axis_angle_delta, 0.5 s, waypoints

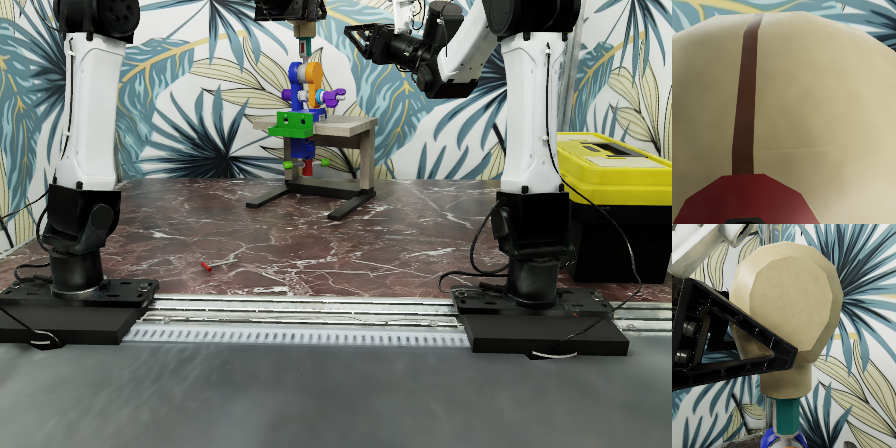R 440 -69 367, 48 82 31, 86 -50 0, 44. L 490 40 400, 88 -40 -27, -41 -91 -1, 90. Camera -658 -73 354, 95 4 -32, 4 -100 0

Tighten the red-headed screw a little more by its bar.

right position: 0.0 0.0 -0.1; rotation: -0.42 -0.67 -0.61 0.4
left position: 0.2 -0.1 2.4; rotation: -0.48 -0.87 0.08 5.2; gripper: 9.0
